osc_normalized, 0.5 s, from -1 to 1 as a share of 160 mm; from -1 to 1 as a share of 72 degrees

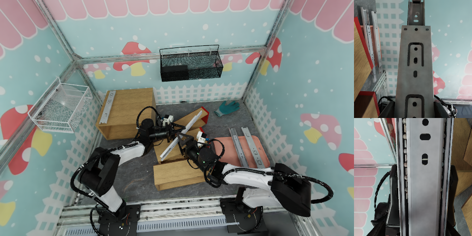R 274 -14 244, 81 58 2, 1 3 -100, 60. L 322 -36 234, 9 -100 -1, 1 -1 100, 41. Camera -104 2 863, 63 -2 -77, -6 -100 -3

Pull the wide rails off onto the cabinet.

[-0.123, -0.295, -0.033, -0.197, -0.070, 0.074, -0.21, 0.040, 0.006, -0.031, 0.105, -0.111, -0.016, 1.00]
